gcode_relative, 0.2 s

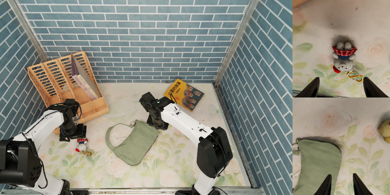R 309 -128 149, 29 -11 -95, -35 -94 0, 36. L 257 298 96, 0 4 -100, 18 -98 -4, 75. Camera -127 -59 891, 64 0 -77, 0 -100 0

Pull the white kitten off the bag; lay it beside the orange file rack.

T1 G91 G1 X-0.1 Y-0.1 Z0.3 A0.0 B0.0 C0.0 S35.2
T2 G91 G1 X0.1 Y-0.1 Z0.2 A0.3 B-0.2 C0.0 S74.9
